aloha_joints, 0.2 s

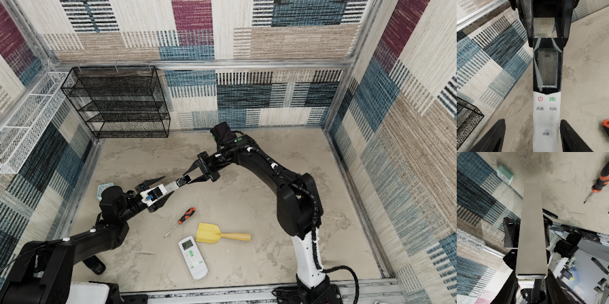R joints 32 118 106 -48 -57 84, 340 63 206, -21 86 -46, -68 -47 -56, 28. L joints -8 80 23 46 39 44, 342 152 156, 67 -72 -17, -66 -48 -58, 57. Camera -113 -54 891, 63 -2 -78, -5 -100 -1
[-0.134, 1.397, 0.401, 0.795, 0.678, 0.762, 0.62, 0.553, 2.060, 1.851, -0.836, -0.998, 1.463, 0.30]

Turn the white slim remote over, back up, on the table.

[-0.051, 1.205, 0.343, 0.586, 0.769, 0.752, 0.56, 0.534, 2.089, 1.853, -0.815, -1.000, 1.372, 0.00]
